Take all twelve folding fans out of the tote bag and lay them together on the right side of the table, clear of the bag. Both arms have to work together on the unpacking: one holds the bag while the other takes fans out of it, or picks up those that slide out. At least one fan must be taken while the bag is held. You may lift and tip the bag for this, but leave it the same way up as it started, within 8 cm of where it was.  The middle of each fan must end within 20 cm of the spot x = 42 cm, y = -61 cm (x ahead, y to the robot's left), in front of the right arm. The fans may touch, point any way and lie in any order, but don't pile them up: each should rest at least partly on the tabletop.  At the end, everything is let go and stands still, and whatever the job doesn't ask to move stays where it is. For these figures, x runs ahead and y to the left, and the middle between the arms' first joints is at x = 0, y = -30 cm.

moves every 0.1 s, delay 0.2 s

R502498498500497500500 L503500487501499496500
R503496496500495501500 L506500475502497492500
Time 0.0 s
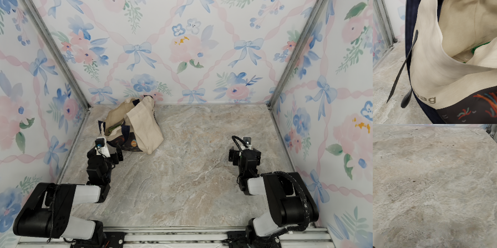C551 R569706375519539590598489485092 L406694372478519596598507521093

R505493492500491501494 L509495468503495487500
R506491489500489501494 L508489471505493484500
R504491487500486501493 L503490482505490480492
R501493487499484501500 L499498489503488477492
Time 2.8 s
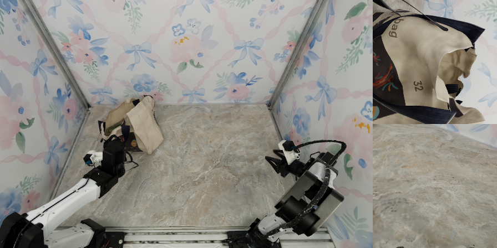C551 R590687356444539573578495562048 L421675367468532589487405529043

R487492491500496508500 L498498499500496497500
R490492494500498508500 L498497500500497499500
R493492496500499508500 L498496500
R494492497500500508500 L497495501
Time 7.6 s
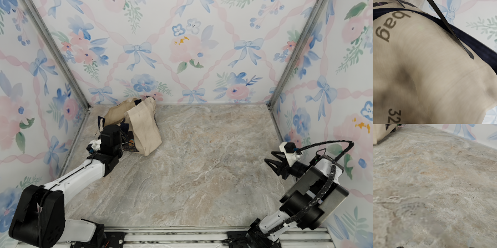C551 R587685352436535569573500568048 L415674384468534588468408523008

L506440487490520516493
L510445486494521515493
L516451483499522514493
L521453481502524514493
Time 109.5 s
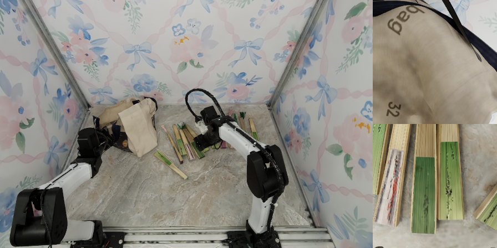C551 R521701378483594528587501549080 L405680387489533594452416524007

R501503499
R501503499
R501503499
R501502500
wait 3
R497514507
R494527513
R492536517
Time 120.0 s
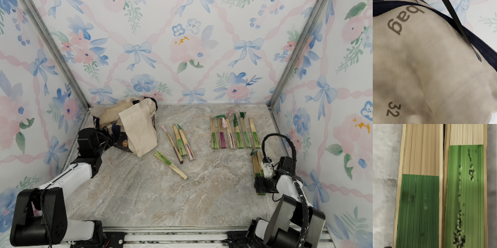C551 R587722333499595531600501500072 L405680387489533594452416524007

R500500500500500500500
R500500500500500500500
R498510496
R500497501
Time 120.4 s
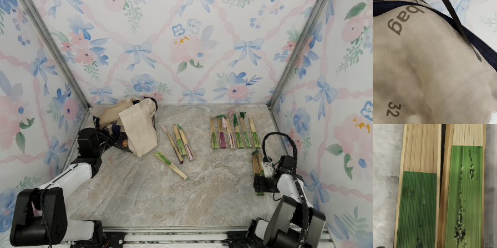C551 R587721333499596529600501500078 L405680387489533594452416524007

R499498500
R499498500
R498478500501500501512
R498459501501500501512
R484447509502498500500
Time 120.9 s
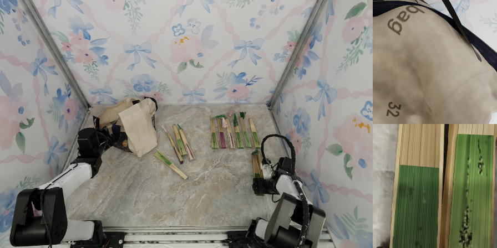C551 R587723332499596529600501500080 L405680387489533594452416524007

R471442520504496499500
R459460520503496500493
R458476516501499501493
R463485514501501501500
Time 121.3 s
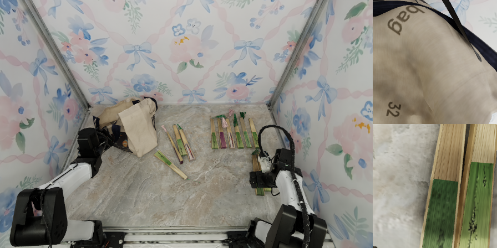C551 R580711336498595530600500506088 L405680387489533594452416524007

R465483519503501500500
R466481525505501500500
R466481527506501500500
R465481528506501501492
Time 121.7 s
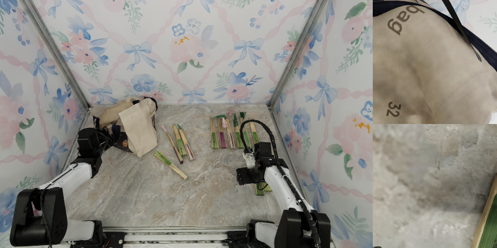C551 R565709339494597526599502513083 L405680387489533594452416524007

R465481530507501501492
R464479532508501501495
R462479533508501501495
R461479533508500501495
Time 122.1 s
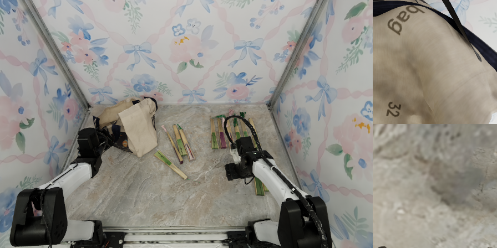C551 R553709343494597524598502518075 L405680387489533594452416524007

R461480532508500502500
R461480532508500502500
R461480531508499502500
R460479532508499502500
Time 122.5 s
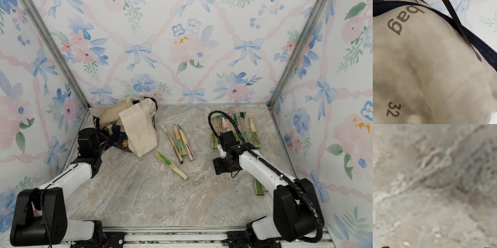C551 R540707350494597525597501522070 L405680387489533594452416524007

R459479531508498503492
R458479531507498503492
R459480530507498503500
R472481522506499502500
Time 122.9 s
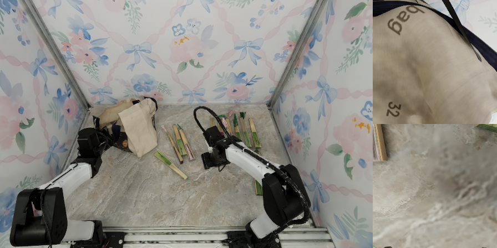C551 R527706356492596526596500527065 L405680387489533594452416524007

R476483518505500502500
R478483517505500502500
R476482519505499502500
R481483516504499502500
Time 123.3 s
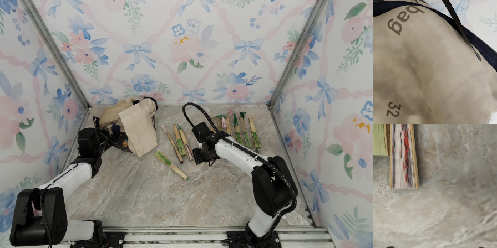C551 R518705361491596528595501530063 L405680387489533594452416524007

R485483514504499501494
R487484512504500501494
R486485511504500501500
R487485510504500502500
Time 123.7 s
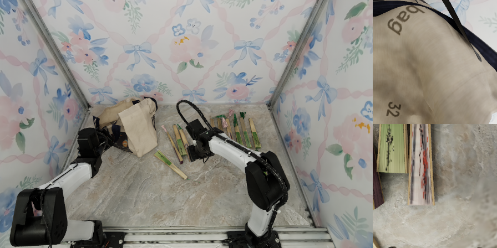C551 R512704364490595528595501532059 L405680387489533594452416524007

R488485511504500502500
R489484511504500502500
R488484512504500502500
R490484510504500502500
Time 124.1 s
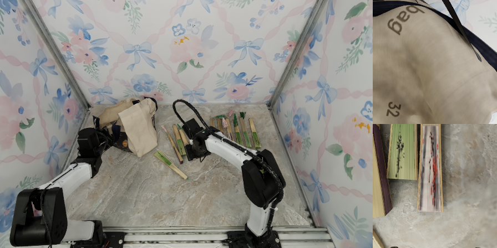C551 R509704365490595528595500533057 L405680387489533594452416524007

R492485509503500502500
R495485508503500502500
R496485507503500502500
R496485507504500502500
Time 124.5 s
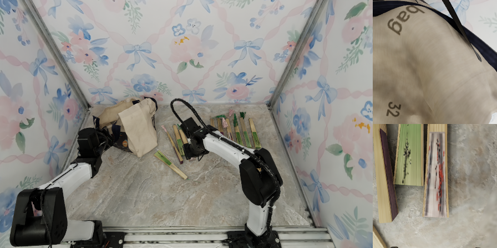C551 R507704366490595528594500533057 L405680387489533594452416524007

R496485507504500502500
R496487507503500502500
R498490504
R500494502
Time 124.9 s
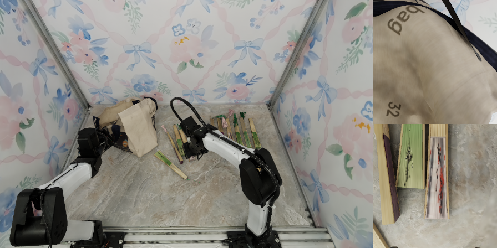C551 R506702368489595530594501533057 L405680387489533594452416524007

R501498500
R501498500
R501498500
R500498500
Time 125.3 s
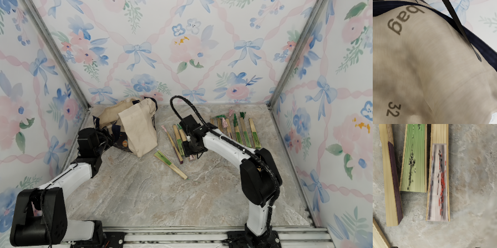C551 R506701368488595530594501533057 L405680387489533594452416524007

R500498500
R500498500
R500498500
R500498500
R500498500
R500498500
R500512505501501500493
R499526510501502500493
R498536513
R499544511
R499546508
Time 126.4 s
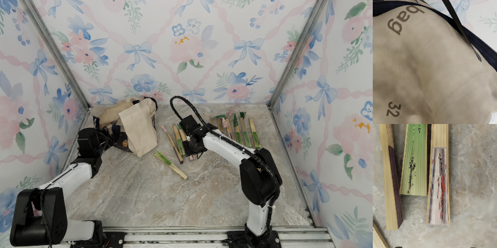C551 R505702369487594532594501533051 L405680387489533594452416524007

R501542506
R501531506
R501528505
R502527504
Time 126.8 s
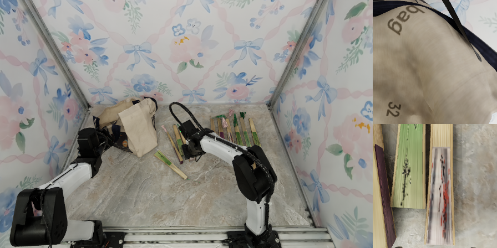C551 R504711371488594532594501533051 L405680387489533594452416524007

R503528502
R504529500498501498500
R504528500498501498500
R504528500498501498500
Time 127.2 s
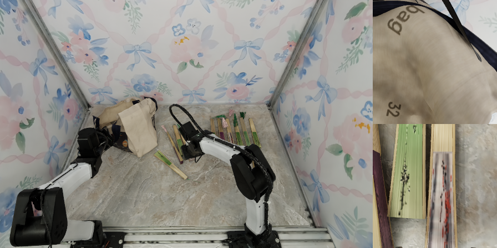C551 R504714372487593533594502533051 L405680387489533594452416524007

R504528500497501498500
R504525499497501498500
R504522499497501498500
R504520498497501498500
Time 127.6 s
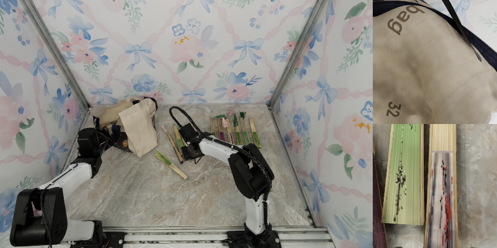C551 R504717372487593534595501533051 L405680387489533594452416524007

R504519498497501498500
R505519498497501498500
R505520498497501498500
R505517498497501498500
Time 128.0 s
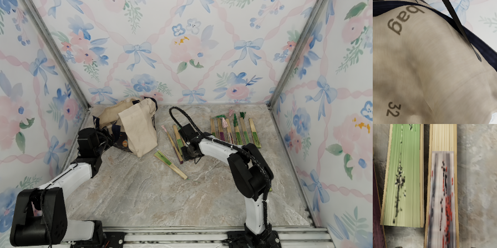C551 R504717372487593534595501533051 L405680387489533594452416524007

R503510499
R501502500
hold
hold
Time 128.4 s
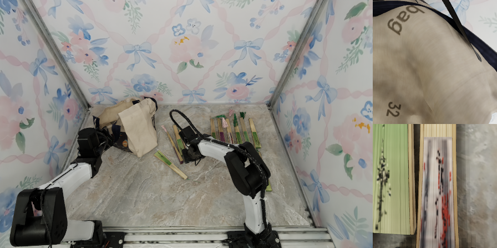C551 R505722372489594531595500532051 L405680387489533594452416524007

hold
hold
R500498500500500500460
R500498500500500500460
